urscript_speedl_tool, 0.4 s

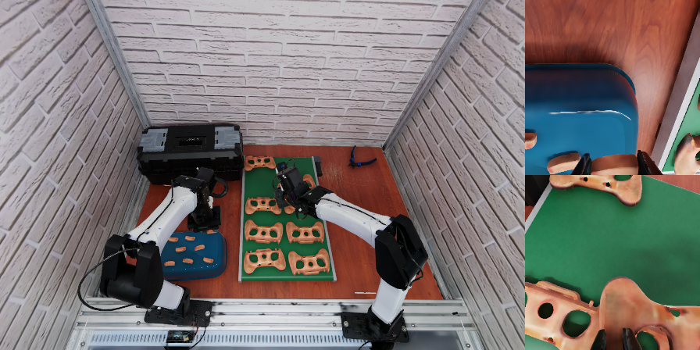R 110 769 506, -16 74 65, 94 -9 34, 13. L -143 783 357, 12 99 -3, 99 -12 12, 30. Camera 900, 3 80 60, 100 -4 0

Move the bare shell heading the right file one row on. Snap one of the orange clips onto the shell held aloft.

speedl(in_tool([-0.109, -0.155, -0.146, 0.36, -0.12, -0.73]), a=5) # right
rq_move(255) # right
speedl(in_tool([-0.019, 0.076, -0.056, -0.11, 0.03, 0.68]), a=5) # left
rq_move(255) # left
